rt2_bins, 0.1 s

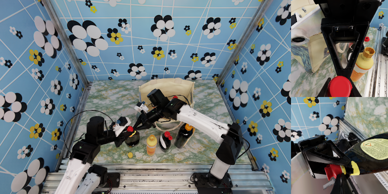R 189 114 267, -37 81 -45, 7 -45 -89, 0. L 184 136 251, 43 -80 -41, -88 -47 0, 26. Camera -112 63 898, 62 0 -79, 0 -100 0

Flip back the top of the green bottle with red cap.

0 129 126 129 125 129 126 255 128 128 128 128 128 128 255
